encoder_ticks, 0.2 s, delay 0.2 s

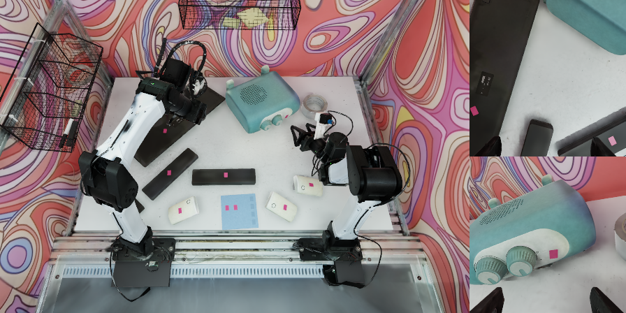R joints -1 105 27 65 -28 15, 417 -238 102, 88 44 -20, 35 -86 -36, 70. L joints -21 103 101 -61 4 4, 402 141 215, 39 -22 -89, -43 -90 3, 69. Camera -142 -2 945, 46 1 -89, 0 -100 -1
2032,3242,2357,2784,1728,2223,70,1804,3221,3197,1351,2090,2098,69

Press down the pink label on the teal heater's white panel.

2034,3236,2356,2788,1730,2219,70,1806,3210,3198,1381,2082,2089,70
